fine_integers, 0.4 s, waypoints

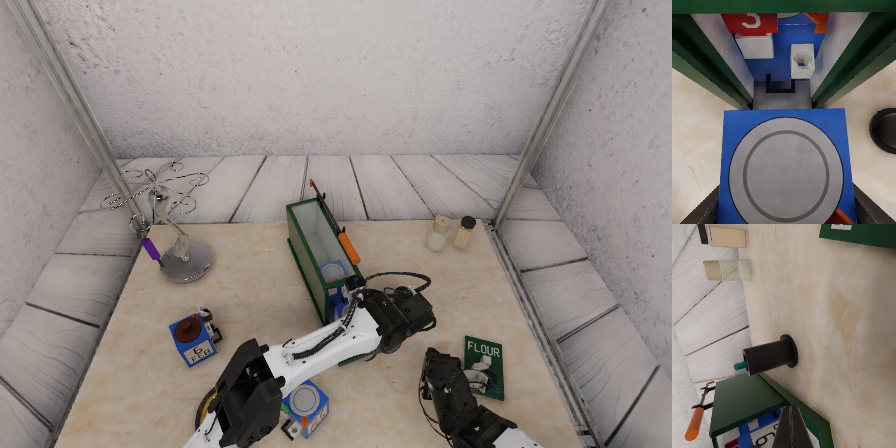R 268 -240 85, 88 -8 -46, -46 7 -89, 0. L 331 -75 106, 57 20 -80, 34 -94 1, 70. Camera -75 5 863, 69 -4 -72, -4 -100 2
26835,-23960,8537,-14694,16464,-9779,0,33062,-7511,10574,-28416,-4991,-9520,7032

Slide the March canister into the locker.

26831,-23962,8531,-14721,16453,-9772,0,33132,-7214,11219,-28350,-5085,-9687,2913
